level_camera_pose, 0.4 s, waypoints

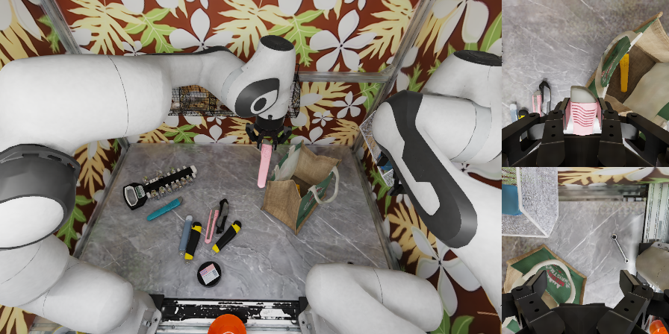R 356 506 378, 2 100 4, -1 4 -100, 85. L 54 543 531, 0 99 10, 100 1 -10, 31. Camera 887, 0 77 63, 100 -1 0
R589626345502600504499504400085 L513636383500599510600501490031

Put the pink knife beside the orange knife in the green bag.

L544633387500599515600502491000
